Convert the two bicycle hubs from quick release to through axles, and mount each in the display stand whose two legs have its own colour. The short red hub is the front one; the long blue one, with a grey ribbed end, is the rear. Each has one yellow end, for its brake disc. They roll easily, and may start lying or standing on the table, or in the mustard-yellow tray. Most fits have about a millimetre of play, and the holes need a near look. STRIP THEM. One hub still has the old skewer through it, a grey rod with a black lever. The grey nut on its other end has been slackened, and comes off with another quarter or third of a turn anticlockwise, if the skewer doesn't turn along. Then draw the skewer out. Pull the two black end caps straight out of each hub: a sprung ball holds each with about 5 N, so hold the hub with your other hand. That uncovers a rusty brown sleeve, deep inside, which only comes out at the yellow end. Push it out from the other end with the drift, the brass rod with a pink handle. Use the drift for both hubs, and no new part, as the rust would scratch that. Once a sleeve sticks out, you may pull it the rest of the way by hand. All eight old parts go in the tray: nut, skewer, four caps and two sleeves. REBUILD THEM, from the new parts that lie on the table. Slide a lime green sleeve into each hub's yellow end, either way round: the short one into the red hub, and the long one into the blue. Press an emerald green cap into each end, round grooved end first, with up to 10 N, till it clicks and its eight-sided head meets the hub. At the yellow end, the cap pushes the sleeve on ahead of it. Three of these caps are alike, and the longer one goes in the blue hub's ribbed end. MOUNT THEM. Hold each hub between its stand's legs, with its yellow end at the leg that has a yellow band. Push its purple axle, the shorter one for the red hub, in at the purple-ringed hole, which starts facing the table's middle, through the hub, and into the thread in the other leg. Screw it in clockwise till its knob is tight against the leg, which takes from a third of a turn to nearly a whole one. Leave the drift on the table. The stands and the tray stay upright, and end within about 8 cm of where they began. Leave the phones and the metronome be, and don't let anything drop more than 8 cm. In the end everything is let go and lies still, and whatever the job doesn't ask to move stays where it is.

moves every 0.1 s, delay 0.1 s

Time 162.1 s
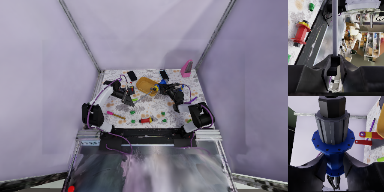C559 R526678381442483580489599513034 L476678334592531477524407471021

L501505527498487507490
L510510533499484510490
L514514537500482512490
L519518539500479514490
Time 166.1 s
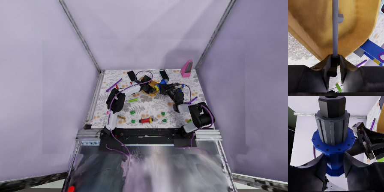C559 R526678381442483580489599513034 L513720392533584543563446556021

L501499516509493501490
L500498516509493501514
L500498515509493502512
L500498514509494502511
L499499511507495502500
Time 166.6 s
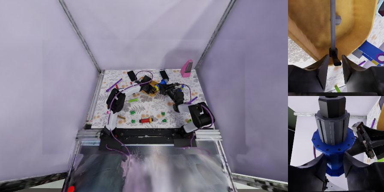C559 R526678381442483580489599513034 L514719394532582547562444555032

L497501508504496502500
L495502505502497502500
L495502503
L496503500
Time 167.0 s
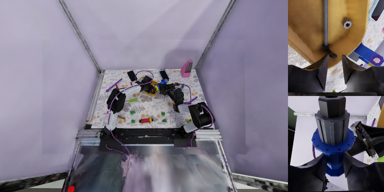C559 R526678381442483580489599513034 L514719396530580552560442554032

L497503499
L499502498
hold
hold
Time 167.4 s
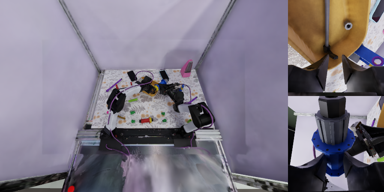C559 R526678381442483580489599513034 L514719396529580553561442555032

L500490499
L500480498
L495470498500503500513
L491458499503505499513
L484446496507512497510
L475434493511519495500
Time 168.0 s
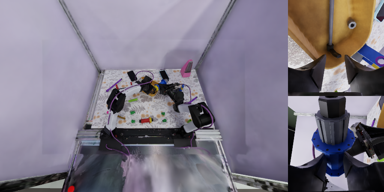C559 R526678381442483580489599513034 L512719394527582550563445555045

L470429487514524494500
L469434481515527494500
L477445476516529495500
L483453472516531495500
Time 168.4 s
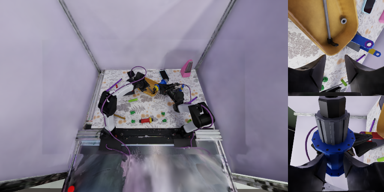C559 R526678381442483580489599513034 L502703392538576552569439539045

L487458470516532495500
L489457470516532494500
L491456469517532494500
L493457466518532493500
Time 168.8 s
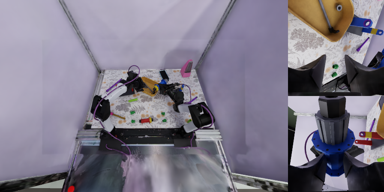C559 R526678381442483580489599513034 L496696384553570548574435515045

L497461463518532494500
L499464460517532494500
L504467460517532494500
L507471458516532494500
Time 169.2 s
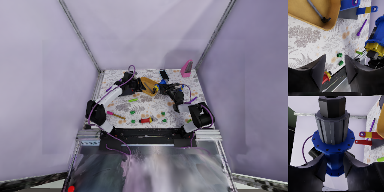C559 R526678381442483580489599513034 L494688376567562541572432486045

L512475457515532494500
L518477456515532494500
L530480464514530495500
L541482470512528495500
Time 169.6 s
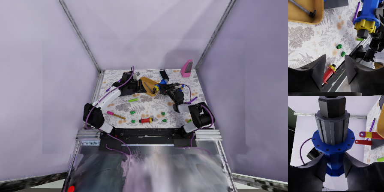C559 R526678381442483580489599513034 L497684367577556530563433461045

L534483480510521495500
L532482497508515495500
L528480508507510494500
L528477513507508494500
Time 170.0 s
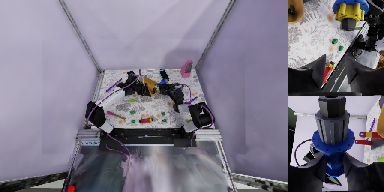C559 R526678381442483580489599513034 L506685361581555519556435448045

L525478512506506494500
L523479508506506494500
L520478507506505494500
L518478508505504494500
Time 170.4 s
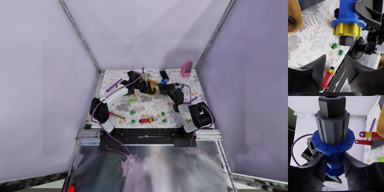C559 R526678381442483580489599513034 L511685365582554517554436446045

L517478508505504494500
L516478507505504494500
L516479506505504495500
L516479506504504495500
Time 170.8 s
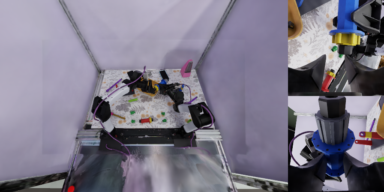C559 R526678381442483580489599513034 L514684368583554517553436445045

L514479504504503495500
L511480503504503495500
L509480501504503495500
L509480501504503495500
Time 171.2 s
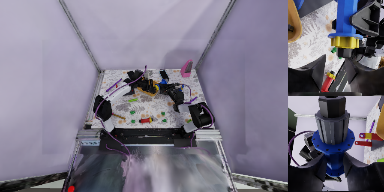C559 R527678382444483581489599513034 L516684369583554517553436444045

L509480501504503495500
L509480501504503495500
L508481501504503495500
R498500498 L507483501504502495500
R498500499 L504489500503502496500
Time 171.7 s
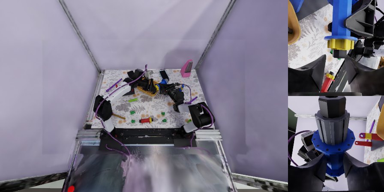C559 R527678381443483580489599513034 L517681370584551517551436442045

L500499497
R502499502 L498502496
R502499502 L497504497
R502499502 L497504497
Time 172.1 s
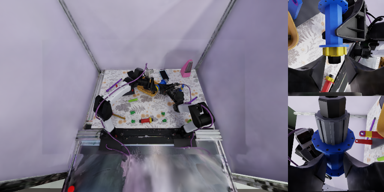C559 R526678381441483579489599512034 L519678370586548517548436440045

R502500502 L497504497
R502499502 L497504498
R502499502 L497504498
R501499502 L497504498
R501499502 L497503498
